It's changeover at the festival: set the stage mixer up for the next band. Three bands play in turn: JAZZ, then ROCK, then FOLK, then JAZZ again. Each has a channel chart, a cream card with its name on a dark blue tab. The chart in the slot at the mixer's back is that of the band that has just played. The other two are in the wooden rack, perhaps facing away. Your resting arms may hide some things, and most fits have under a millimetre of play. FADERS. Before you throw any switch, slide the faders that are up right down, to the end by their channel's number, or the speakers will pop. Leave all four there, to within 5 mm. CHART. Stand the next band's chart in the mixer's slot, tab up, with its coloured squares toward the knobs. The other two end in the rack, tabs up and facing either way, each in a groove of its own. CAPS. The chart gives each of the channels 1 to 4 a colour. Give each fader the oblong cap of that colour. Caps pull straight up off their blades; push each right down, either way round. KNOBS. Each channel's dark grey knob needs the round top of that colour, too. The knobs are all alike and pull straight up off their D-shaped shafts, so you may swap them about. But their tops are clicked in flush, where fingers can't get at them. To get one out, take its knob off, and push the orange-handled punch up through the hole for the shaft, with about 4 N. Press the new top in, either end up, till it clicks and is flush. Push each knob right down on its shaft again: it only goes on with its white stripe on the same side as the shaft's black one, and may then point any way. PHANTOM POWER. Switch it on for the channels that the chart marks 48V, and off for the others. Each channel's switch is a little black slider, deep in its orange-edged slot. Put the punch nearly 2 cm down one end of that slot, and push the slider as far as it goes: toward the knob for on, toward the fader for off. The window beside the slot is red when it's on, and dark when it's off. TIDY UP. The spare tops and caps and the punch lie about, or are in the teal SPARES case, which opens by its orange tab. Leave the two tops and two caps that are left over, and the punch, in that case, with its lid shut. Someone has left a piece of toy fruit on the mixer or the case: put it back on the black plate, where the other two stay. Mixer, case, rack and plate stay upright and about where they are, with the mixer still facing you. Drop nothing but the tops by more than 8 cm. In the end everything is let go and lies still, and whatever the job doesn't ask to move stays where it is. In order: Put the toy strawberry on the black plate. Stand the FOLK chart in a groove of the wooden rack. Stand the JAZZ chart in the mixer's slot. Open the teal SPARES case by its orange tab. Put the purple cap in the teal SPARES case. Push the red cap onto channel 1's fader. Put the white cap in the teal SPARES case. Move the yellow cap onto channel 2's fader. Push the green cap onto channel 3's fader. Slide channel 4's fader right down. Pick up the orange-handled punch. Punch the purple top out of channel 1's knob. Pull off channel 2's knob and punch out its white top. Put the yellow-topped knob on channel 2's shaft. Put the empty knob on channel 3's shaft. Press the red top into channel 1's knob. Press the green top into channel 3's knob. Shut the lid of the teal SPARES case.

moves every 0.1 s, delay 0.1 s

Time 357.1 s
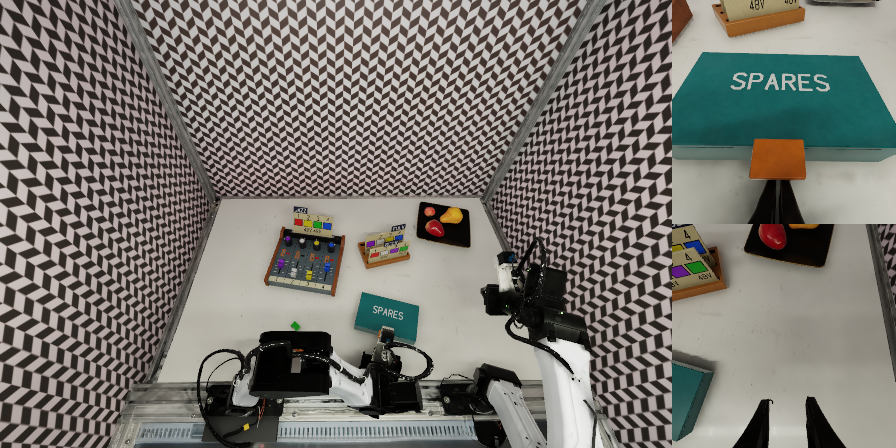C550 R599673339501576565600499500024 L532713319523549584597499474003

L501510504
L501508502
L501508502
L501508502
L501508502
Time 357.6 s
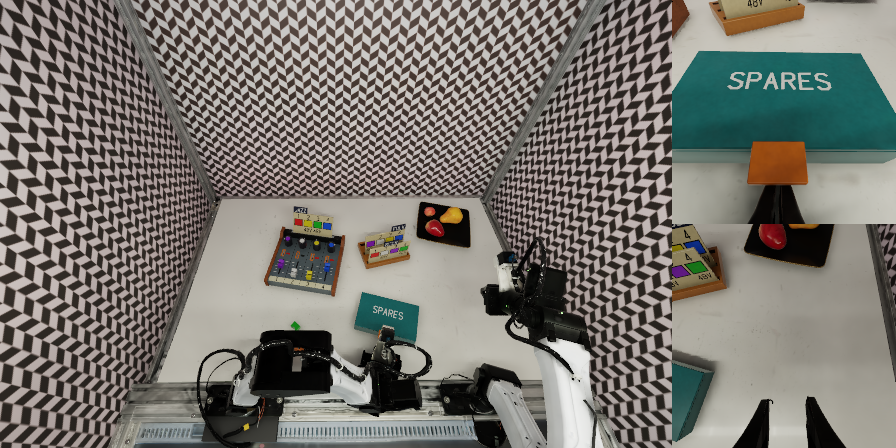C550 R599673339501576565600499500024 L532713319523549584596500474003

L500507501
L500505500
L500503499
L500502499
hold
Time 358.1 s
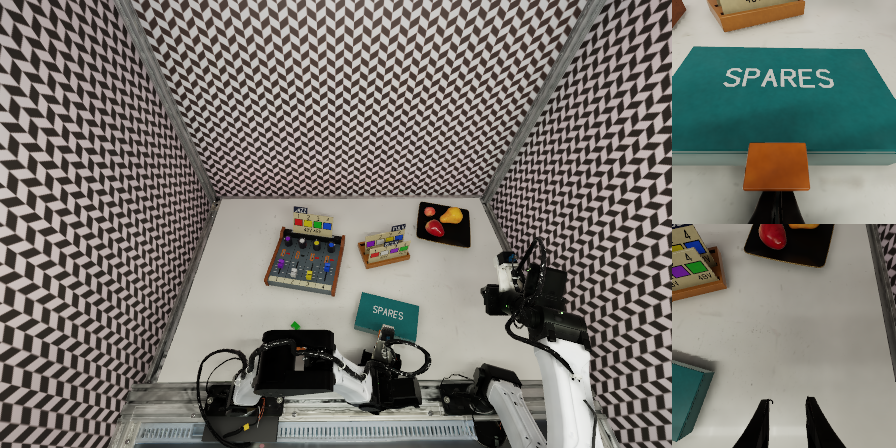C550 R599673339501576565600499500024 L532715320523550584596499474003

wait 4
L499498500
L499495499
L499487500
L499480500
L501466502
L504452505499500499500
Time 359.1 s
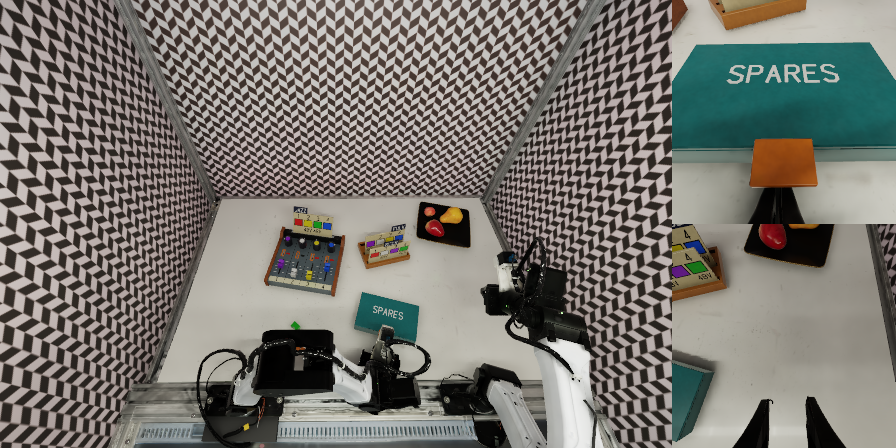C550 R599673339501576565600499500024 L531714320522551583596503473003

L509443513498500498500
L512438521497499497500
L513440531495499498500
L512444535494500500500
L511454537493501501500
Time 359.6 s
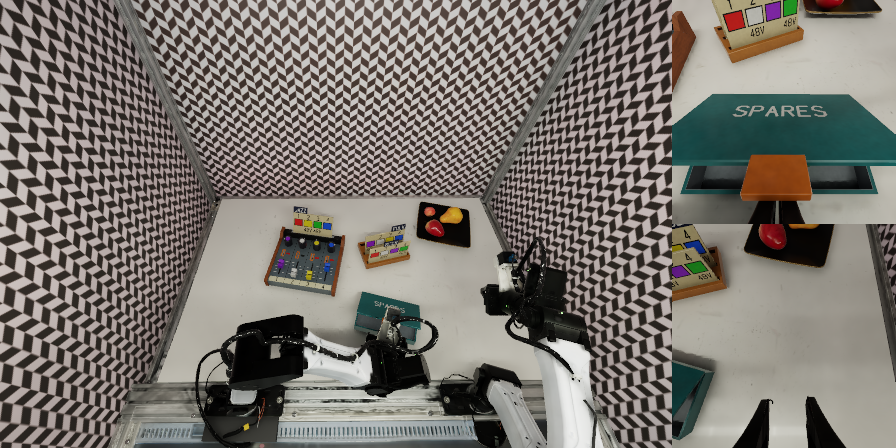C550 R599673339501576565600499500024 L535697328521556580597501475003

L511461536492502502500
L509469526494503501500
L510474527494503501500
L512479530493503502500
L512481528494502501500
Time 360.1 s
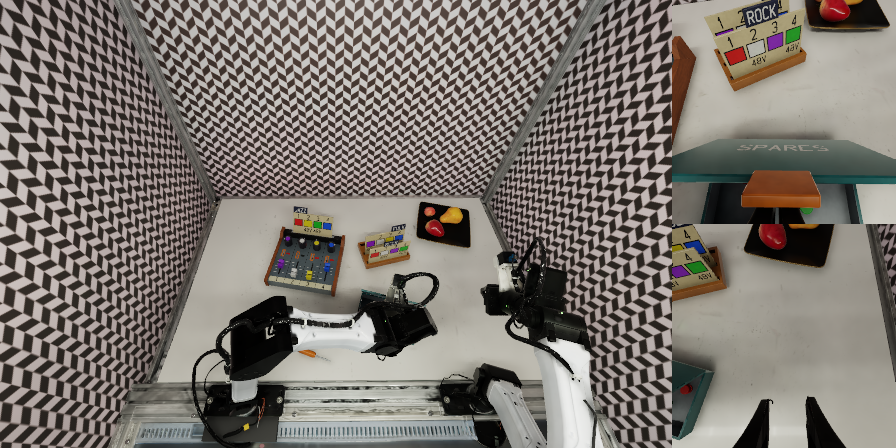C550 R599673339501576565600499500024 L538688341519564574597502474003

L513486533494501500500
L514493533494502501500
L513495529494502501500
L512500528494502500500
L511502523494503500500
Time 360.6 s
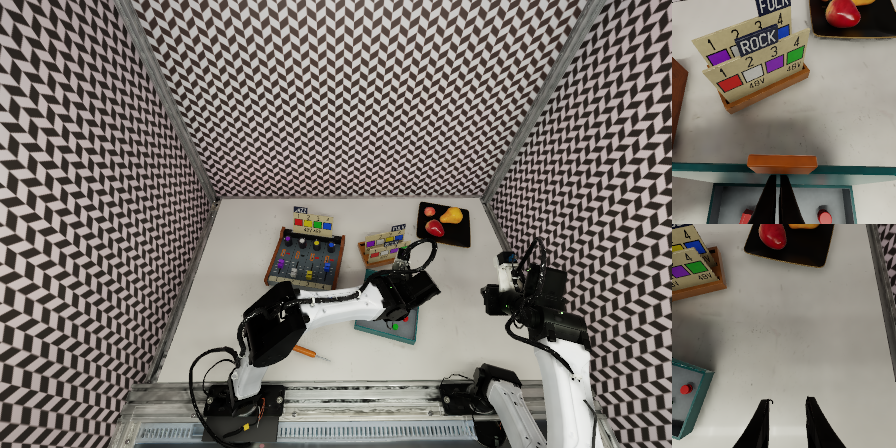C550 R599673339501576565600499500024 L541687355517570569597501475003

L512503523495502500500
L510501518496502500500
L509501513497502500500
L508500510497502499500
L508500510498501499500
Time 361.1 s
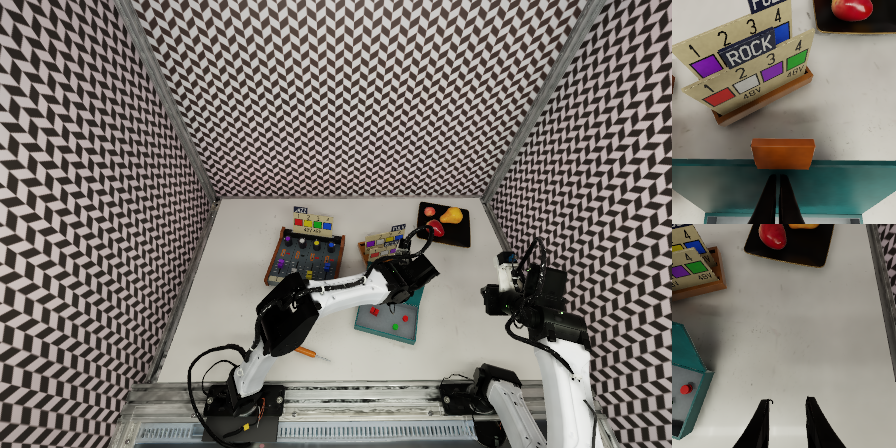C550 R599673339501576565600499500024 L543691362516575565597502474003

L507499510
L507498510498501498500
L506497508
L506497508
L507497509499500498500
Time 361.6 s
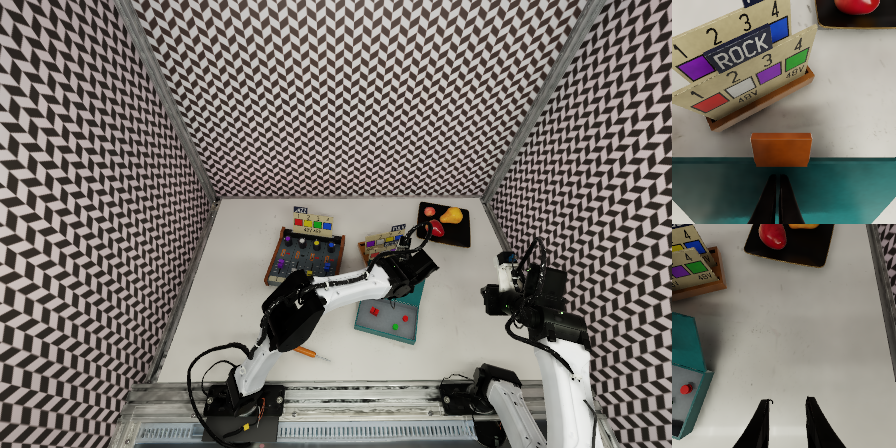C550 R599673339501576565600499500024 L544693365516576563596502473003

L507496508
L507495506
L505493504
L505492503
L505492503
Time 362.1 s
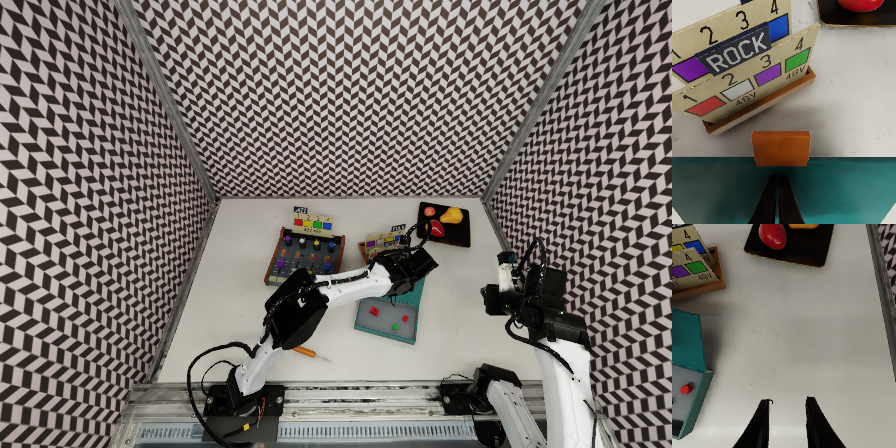C550 R599673339501576565600499500024 L544694366515577562596502474003

L505492503
L504493503
L502495502
hold
hold
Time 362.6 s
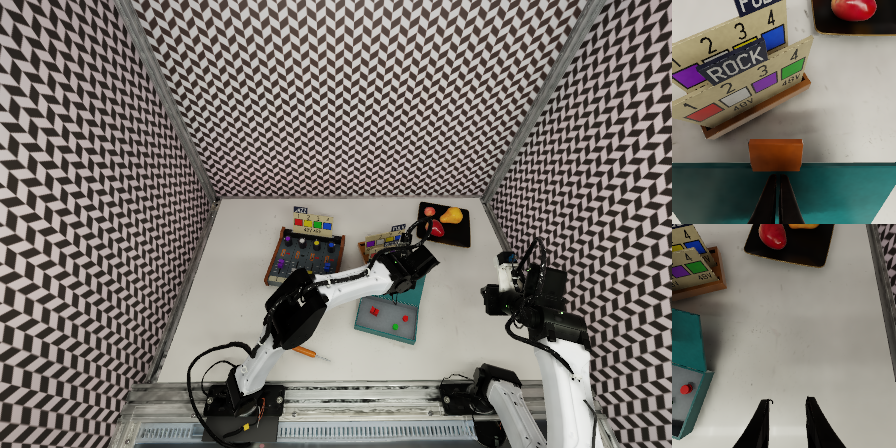C550 R599673339501576565600499500024 L546693367517577562596500474003

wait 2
L498491493
L496482486
L495474480
L493464477
L496463481502499497500
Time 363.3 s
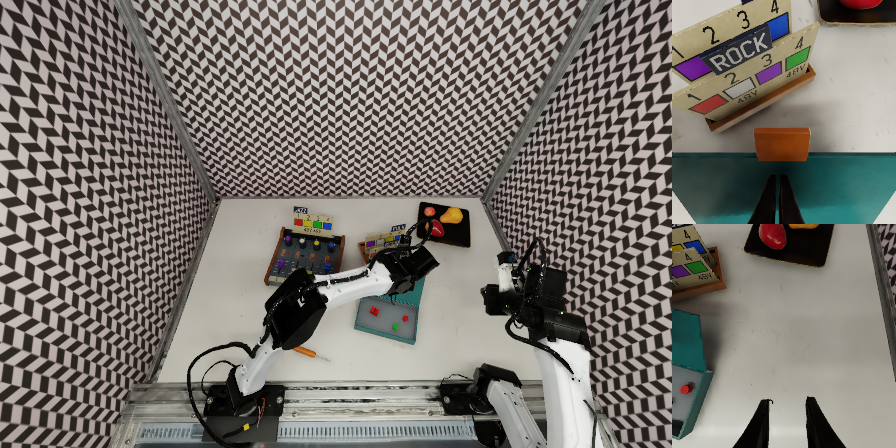C550 R599673339501576565600499500024 L544692363515579560596503473003

L496468488503499496500
L496477496503498497500
L496483498503498498500
L496485498502498498500
L497484499503498497500
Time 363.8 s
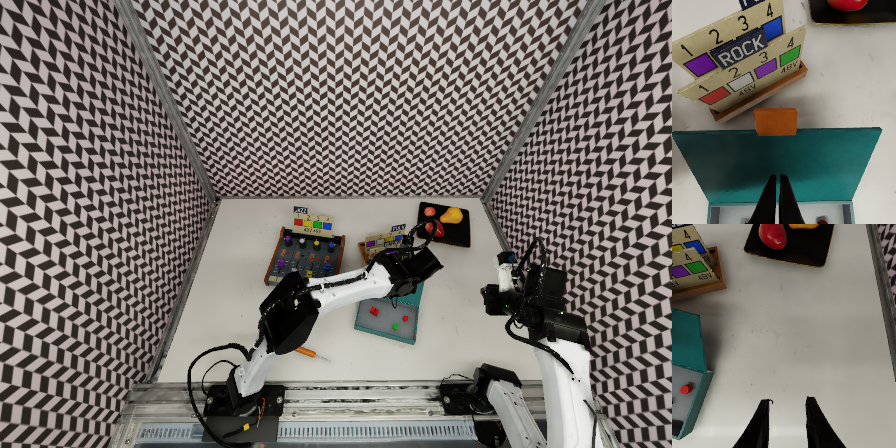C550 R599673339501576565600499500024 L544688361516579560596502472003

L498484499503498497500
L499487499502498498500
L499495499
L500503499
L500503500
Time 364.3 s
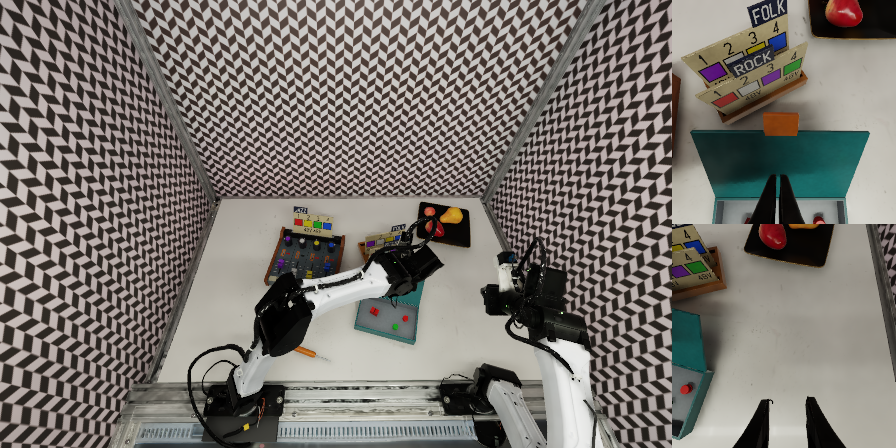C550 R599673339501576565600499500024 L543683360516577562597500474003

L501503500
L501503500
L501502500
L501502500
L501502500
L502502500
L501503500
L501503500
L500504500
L500504500
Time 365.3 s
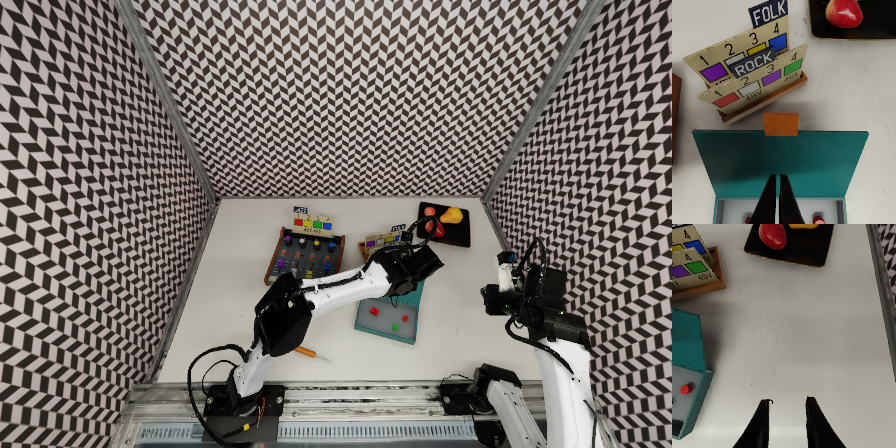C550 R599673339501576565600499500024 L543683360516577562597500474003

L500504500
L500504500
L500504500
L500503500
L500502500
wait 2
L495501501500500500537
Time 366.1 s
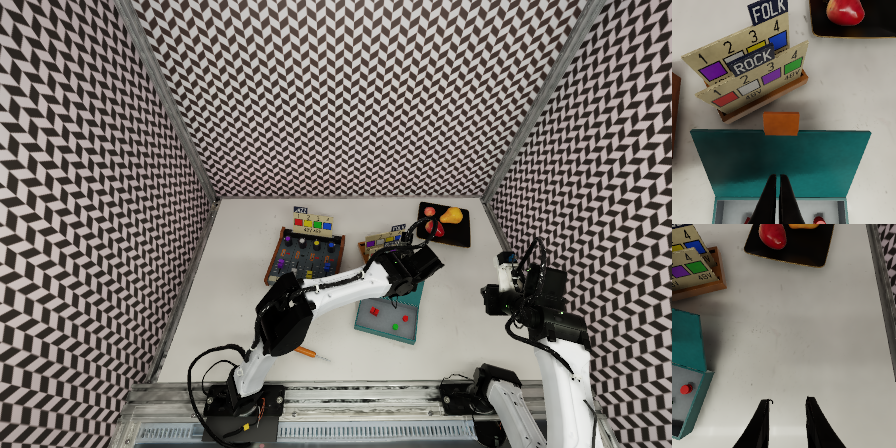C550 R599673339501576565600499500024 L543684360516577562597501474003

L490502502499500501537
L472504505497499503519
L457502508496499504500
L439497512494498504500
L431489515494498503500
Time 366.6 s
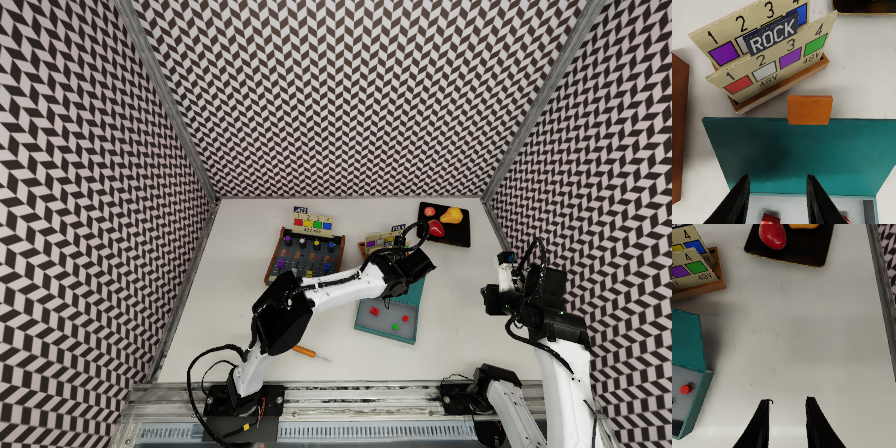C550 R599673339501576565600499500024 L535689361510581558597506476039

L428487514493499502500
L427492511492501502500
L426499508490503503500
L426502507490504503500
L428502507490505501500
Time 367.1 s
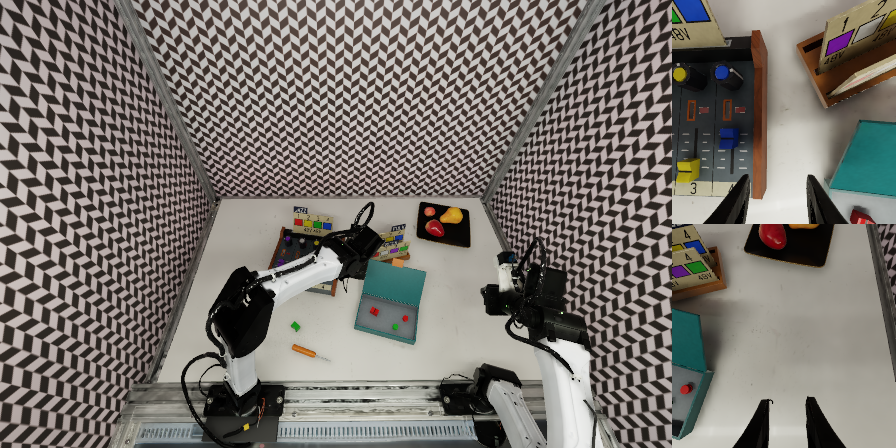C550 R599673339501576565600499500024 L501689369500587550598510482039

L430502506490505500500
L431502506491505498500
L433504505492505497500
L436506504493504496500
L439506504494503494500
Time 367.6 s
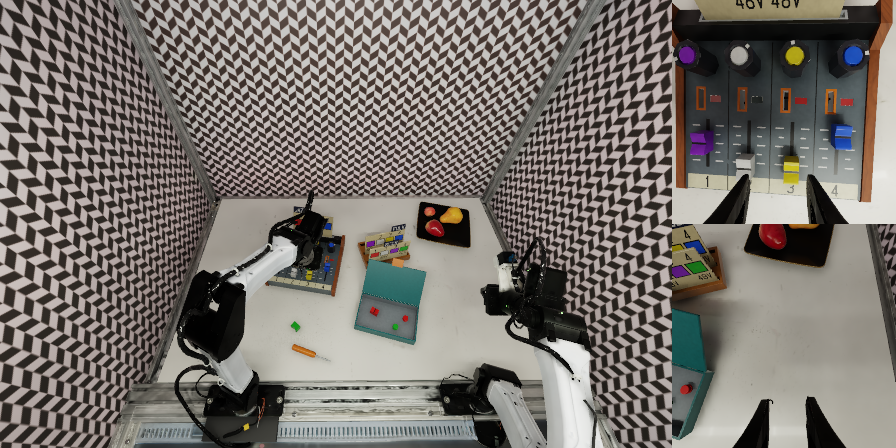C550 R599673339501576565600499500024 L469693375498592538599508486039

L450506504496504493500
L459506504497505493500
L477504502499507494500
L489504501500507495500
L498504499501506496500
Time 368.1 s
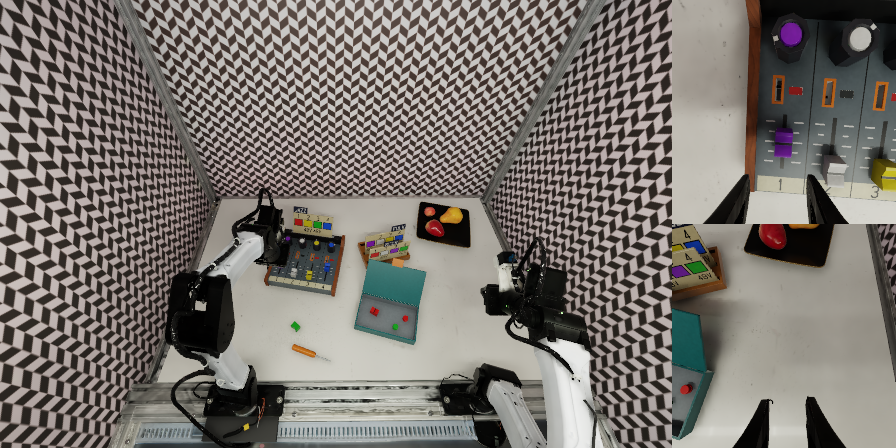C550 R599673339501576565600499500024 L450696377501594533599504488039

L502504498500505497500
L503503498500503497500
L502501499501502497500
L502501499501502497500
L501501499
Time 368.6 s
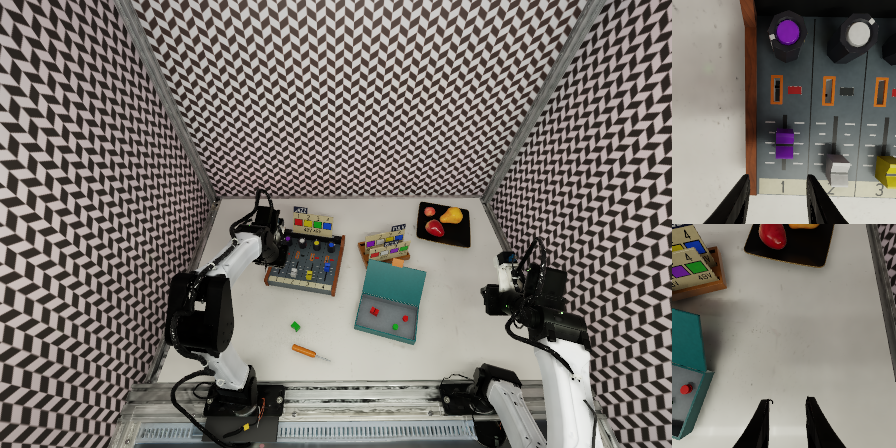C550 R599673339501576565600499500024 L450697377503594533599503484039

hold
hold
L501498500
L501498500
L500497500
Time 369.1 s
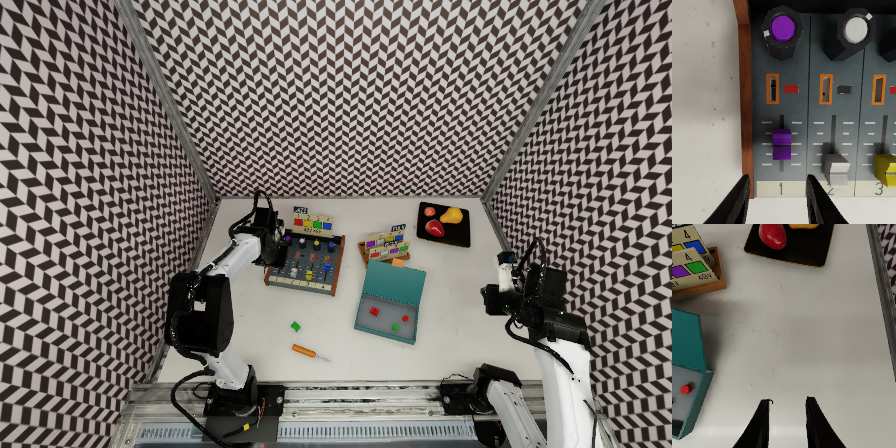C550 R599673339501576565600499500024 L451698377506594533598500482039

L500497500
L500497500
L500497500
L500497500
hold
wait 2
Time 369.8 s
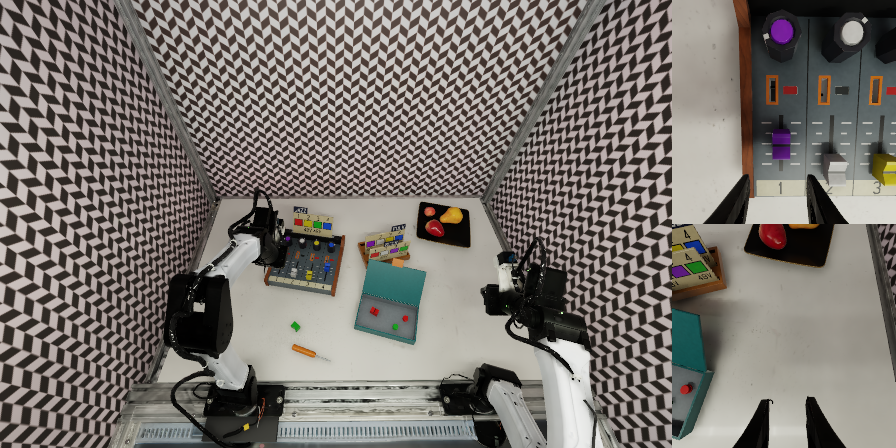C550 R599673339501576565600499500024 L451697377506594534598500482039

hold
L500506501
L501511503
L502516505
L502519507
L502521507
L502522506
L502520505
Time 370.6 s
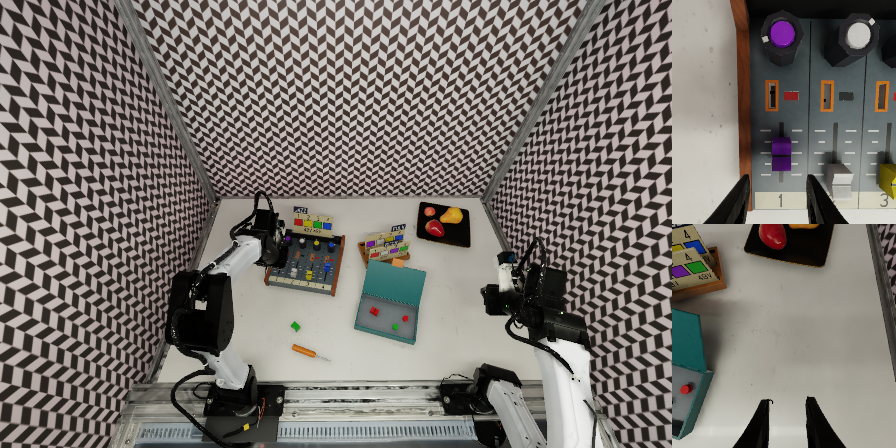C550 R599673339501576565600499500024 L451701378506593535598500482039

L502517504
L502517504
L502518503
L501518503
L501516501
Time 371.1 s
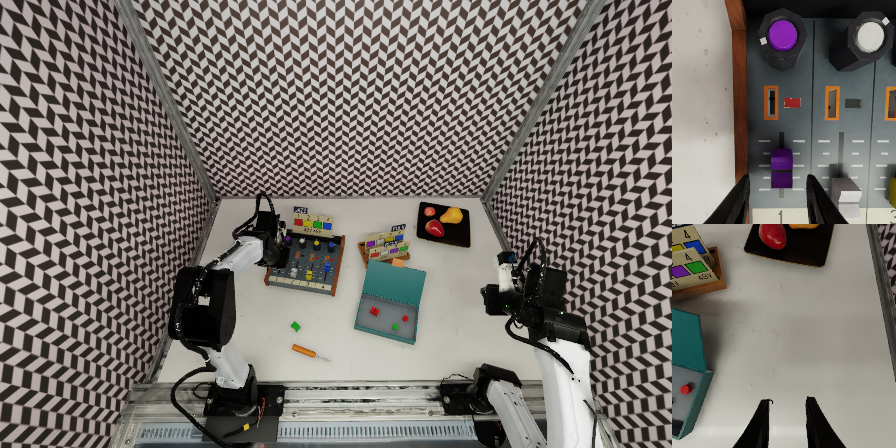C550 R599673339501576565600499500024 L451703380506593536598500482039

L501514501
L501512500
L501512500
L500512499497500500500
L500512499497500500500
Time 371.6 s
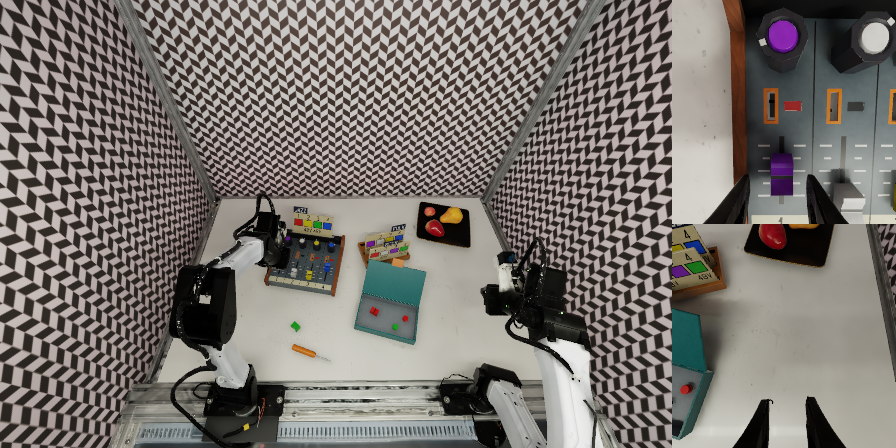C550 R599673339501576565600499500024 L451704380506593536598500482039

L500510499
L501506499
hold
hold
hold
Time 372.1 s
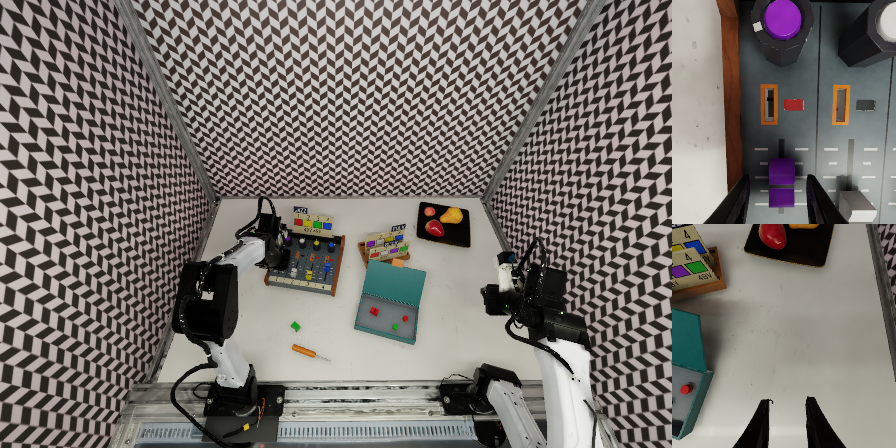C550 R599673339501576565600499500024 L451707380506594534598500482039

L500500500500499500461
L500500500500499500461
L499500500500499500484
L498500500500499501485
L499500500500500501485
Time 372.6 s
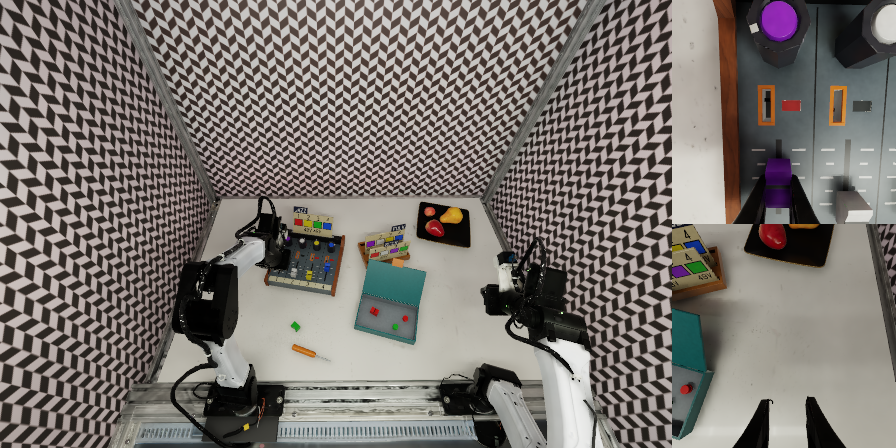C550 R599673339501576565600499500024 L452707380507594534598499483016

L499500500500500501485
hold
L498500499
L498500494
L497500489
L495500481
L494500473
L495500475497500501490
L496500480497500501490
L497500485497500500490
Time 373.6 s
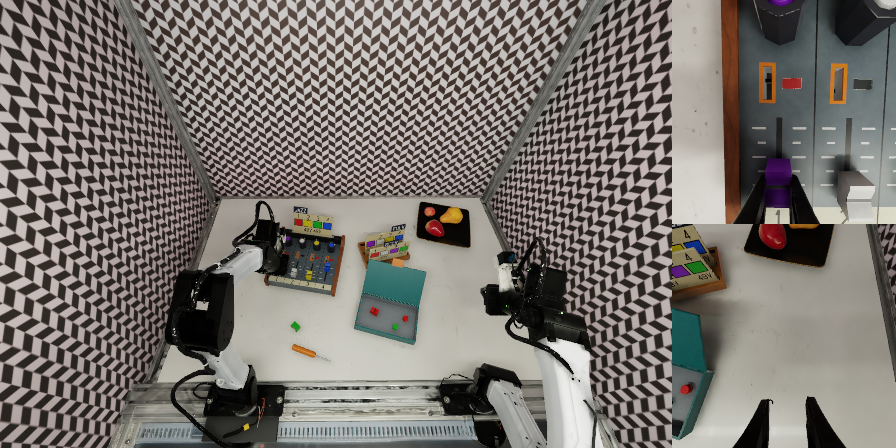C550 R599673339501576565600499500024 L451707376506593537599500483016

L498495489
L500491493499501500490
L500485494
L500479494
L500477493498501500490
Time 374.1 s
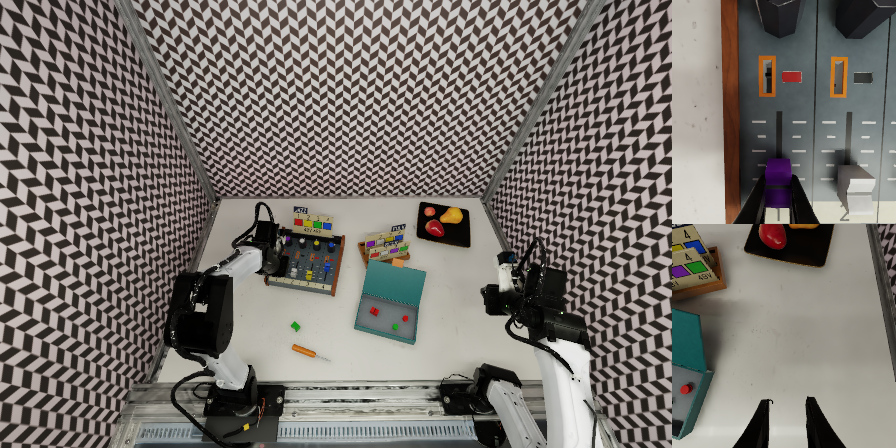C550 R599673339501576565600499500024 L451706374506593535599500483016

L500475494498501500490
L500479495
L500483496
L501485499
L502485501
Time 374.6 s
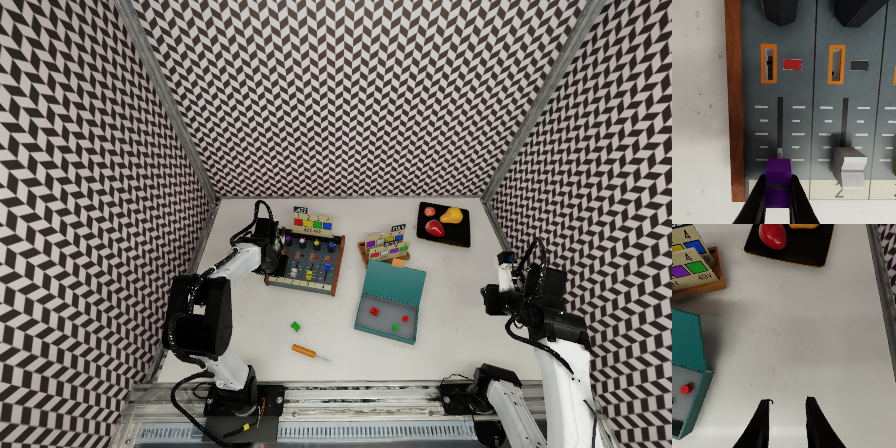C550 R599673339501576565600499500024 L450704372505595532599500483016

L502485502
L502485502
L502486503503501499490
L502490503
L502496501
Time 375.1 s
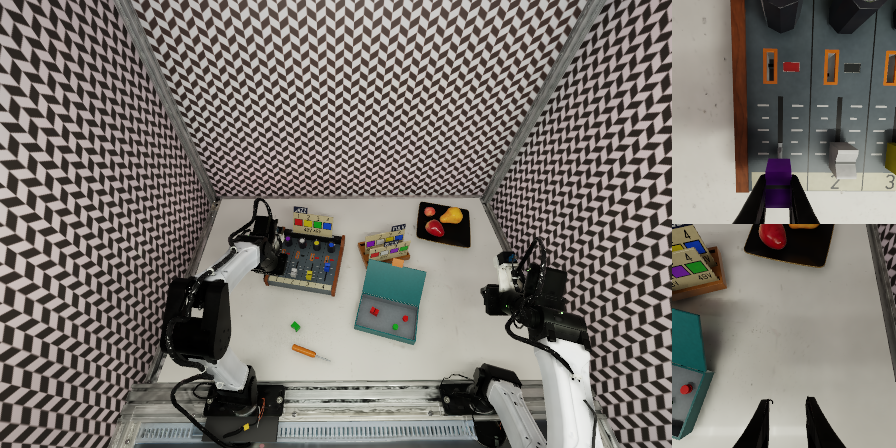C550 R599673339501576565600499500024 L450701372505594533599500483016

L501500500
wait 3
L504497499
L507493498
L520486493500504500490
L533480490500506500490
L551480483500509500490
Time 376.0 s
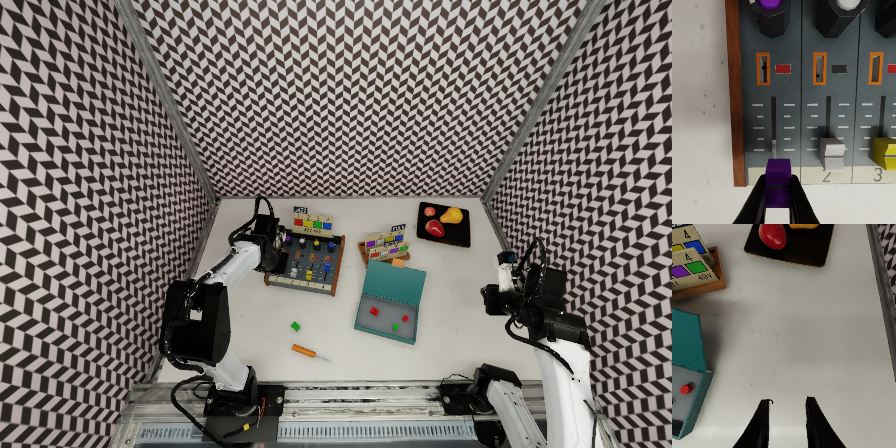C550 R599673339501576565600499500024 L455697371508594534597500478016

L560485478499510500490
L564494473498510500490
L563499473498509501490
L563502475499508501490
L564504477500508502490
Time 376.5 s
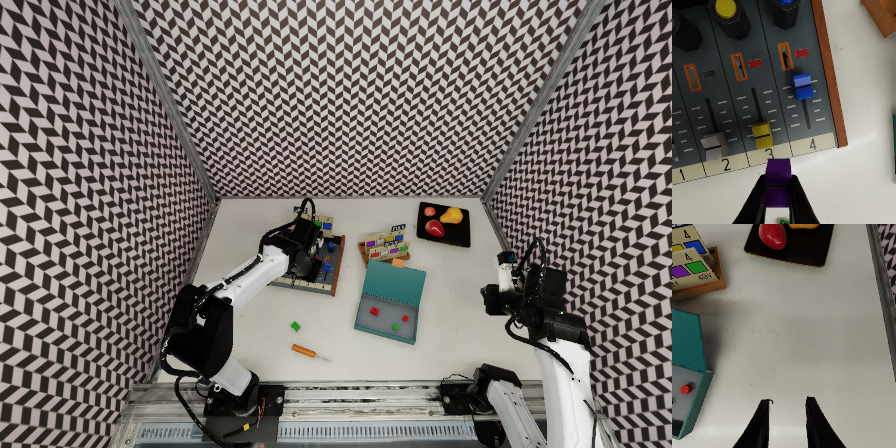C550 R599673339501576565600499500024 L484692361516594531590499456016

L565510479499508502490
L565515479499508503490
L565518479499508503490
L566518480500509502490
L565519481501508501490
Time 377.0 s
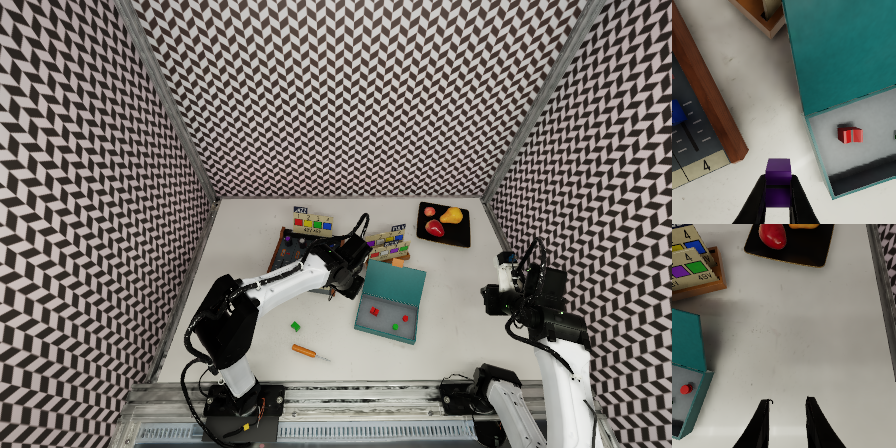C550 R599673339501576565600499500024 L511694351521594527581499441016

L564520483501508501490
L556522486502507501490
L549525489502506501490
L532530494502503501490
L522533499
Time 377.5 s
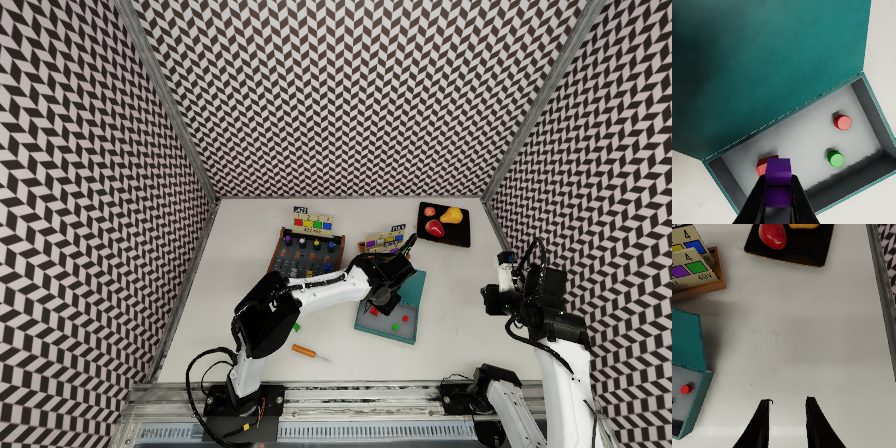C550 R599673339501576565600499500024 L536701342525594523570499428016

L511535503
L506536504
L502533503
L500532501
L499525501
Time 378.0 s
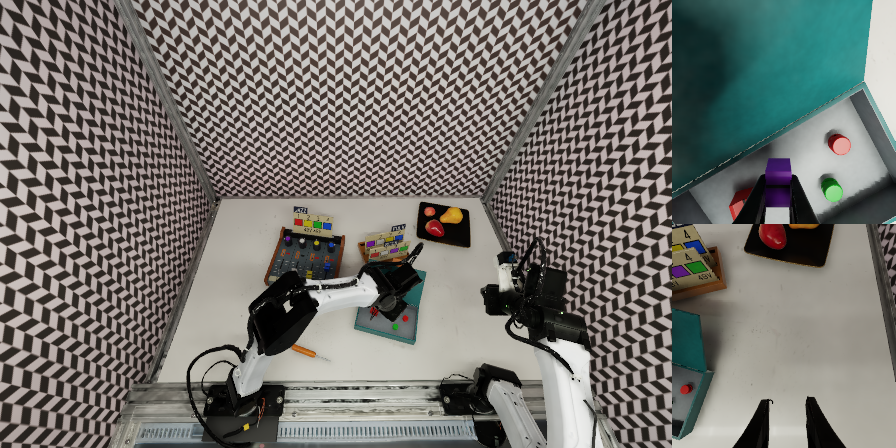C550 R599673339501576565600499500024 L539709343526593524569499428016

L498520501
L497518500500498503490
L496518499500498503490
L496518499500498503490
L496518499500498503490
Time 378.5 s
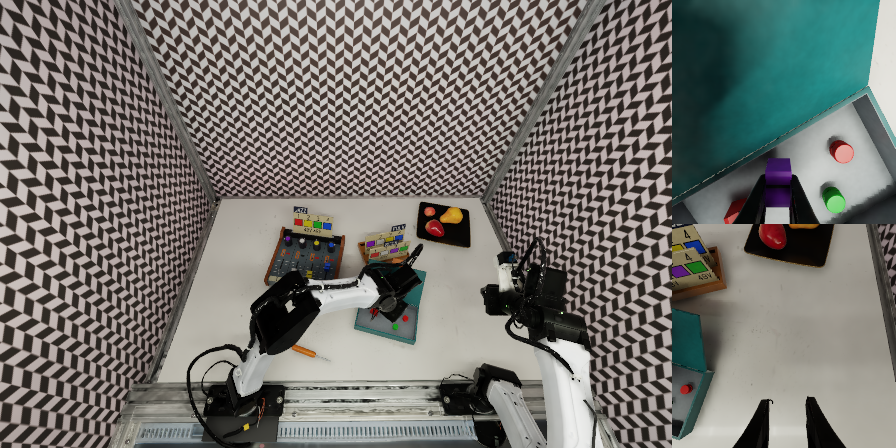C550 R599673339501576565600499500024 L540710343527593525570499428016

L496516499499499504490
L497510499
L499503500
hold
hold
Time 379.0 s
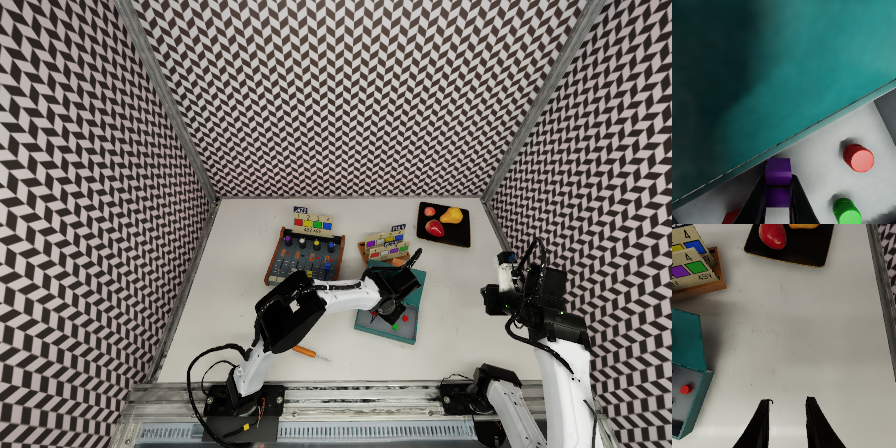C550 R599673339501576565600499500024 L539714343524594524570500429016

L500500500500500500516
L500500500500500500516
L500500500500500500514
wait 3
L499494498
L497489497
L493477495502510503500
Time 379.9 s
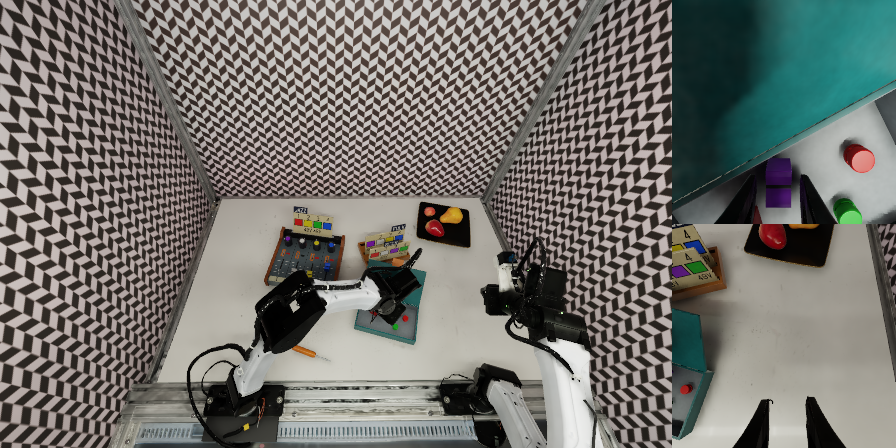C550 R599673339501576565600499500024 L538714343524594524570500429030

L490466493504520505500
L488460495504536506500
L489457498503548505500
L488467500500558504500
L483479502498563504500
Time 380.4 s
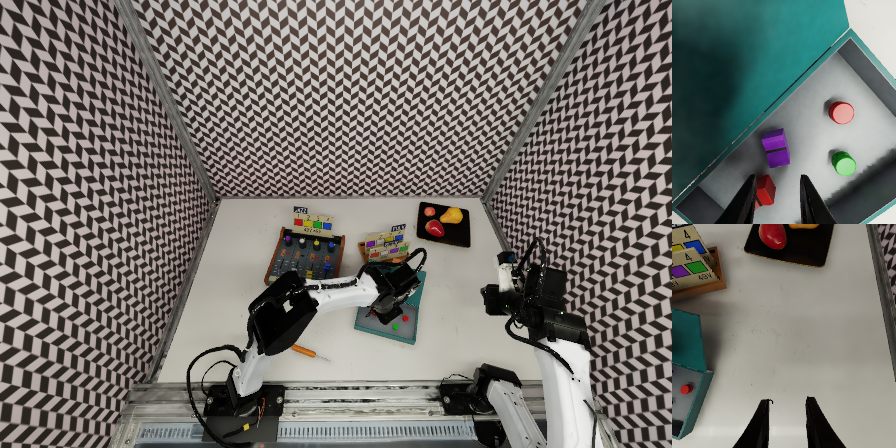C550 R599673339501576565600499500024 L535708341522596519544507411030

L480488501497564502500
L482492498497564498500
L485495495494556495500
L486497494492548493500
L491497493492537492500
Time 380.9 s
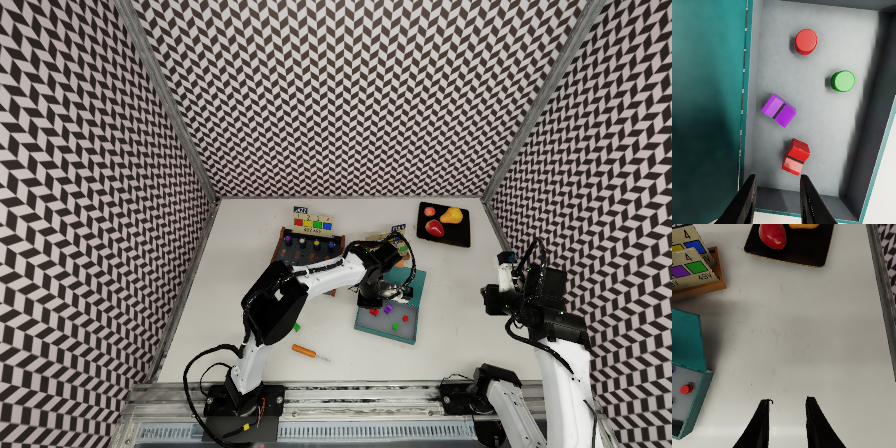C550 R599673339501576565600499500024 L527706345525597497474504404030

L494496491492530492500
L499495490494520493500
L501494491495513494500
L501494493496508496500
L501494494496505497500
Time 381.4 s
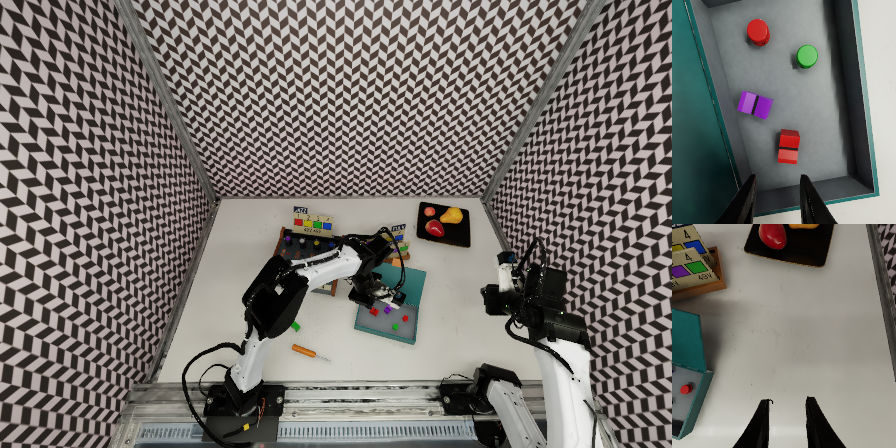C550 R599673339501576565600499500024 L526706345528595488453503412030

L500494495496503497500
L501494495496502497500
L501495496496501497500
L501496498497501498500
L501497499
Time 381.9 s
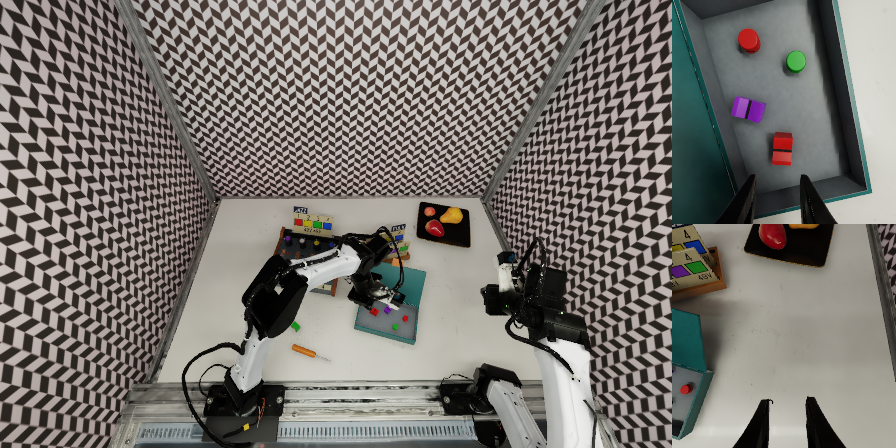C550 R599673339501576565600499500024 L526706343529594484450501413030

hold
hold
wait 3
L500506499501501501500
L501511499501503501500
L502516498501504500500
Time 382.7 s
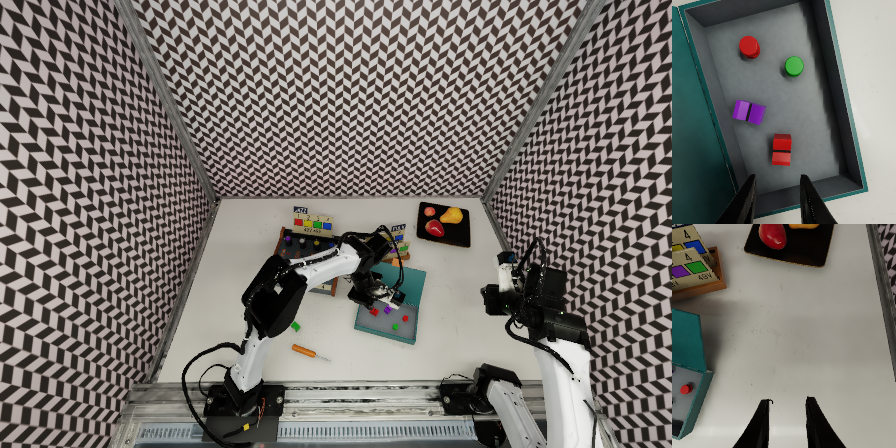C550 R599673339501576565600499500024 L526705343530594483449500414030

L502519498501504500500
L502518497501503500500
L503516497
L503514497501502500500
L502511497
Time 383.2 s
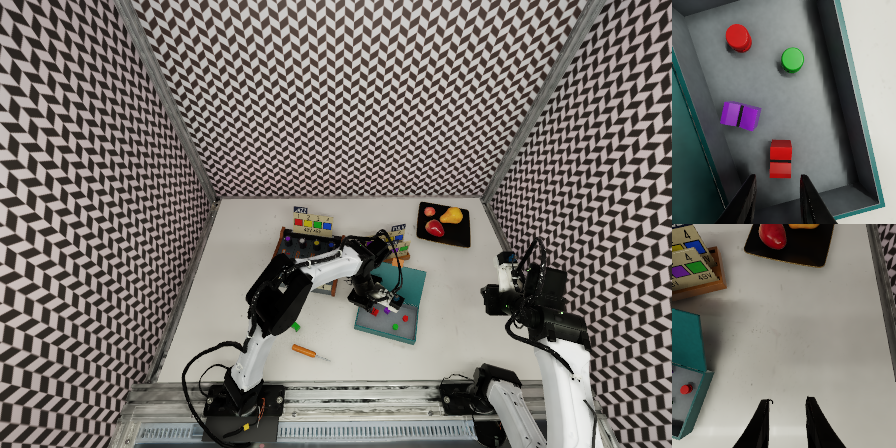C550 R599673339501576565600499500024 L526710343529594482447500415030

L502511496
L503512495
L503513495
L502511495
L501508495
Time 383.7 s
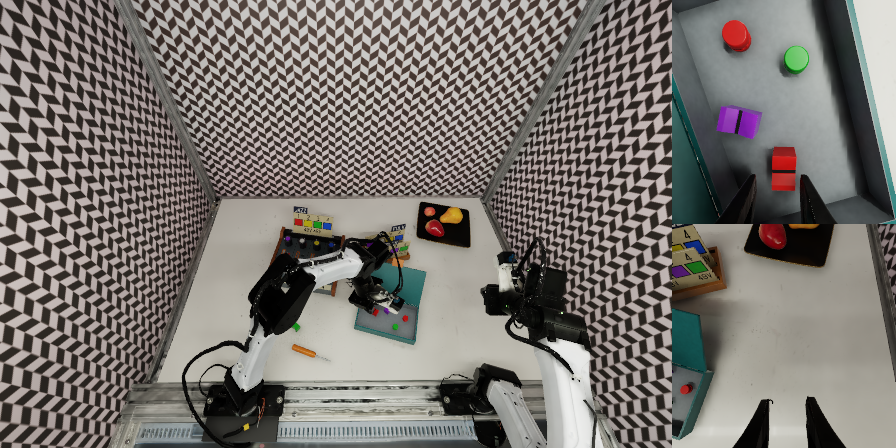C550 R599673339501576565600499500024 L527713343530594482447500415030

L500506496
L500505496
L500505495
L500504496
L501502498
